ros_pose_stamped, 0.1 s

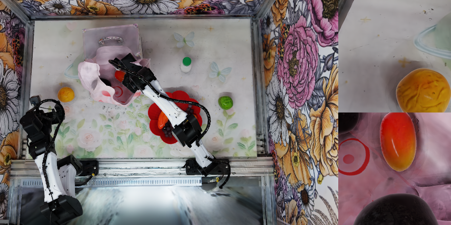R 381 32 167, 22 30 -93, 78 -62 -1, 49. L 271 394 164, 80 15 -59, 18 -98 0, 94. Camera 36 -125 1410, 16 0 -99, -1 -100 0
right_pose: {position: {x: 0.3810, y: 0.0319, z: 0.1672}, orientation: {x: -0.885, y: -0.425, z: -0.168, w: 0.088}}
right_gripper: {position: 0.0489}
left_pose: {position: {x: 0.2706, y: 0.3936, z: 0.1645}, orientation: {x: -0.887, y: -0.082, z: -0.453, w: 0.043}}
left_gripper: {position: 0.0937}

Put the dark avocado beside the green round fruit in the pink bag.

right_pose: {position: {x: 0.4040, y: 0.0265, z: 0.1399}, orientation: {x: -0.880, y: -0.443, z: -0.153, w: 0.077}}
right_gripper: {position: 0.0059}
left_pose: {position: {x: 0.2705, y: 0.3934, z: 0.1644}, orientation: {x: -0.887, y: -0.082, z: -0.452, w: 0.043}}
left_gripper: {position: 0.0938}
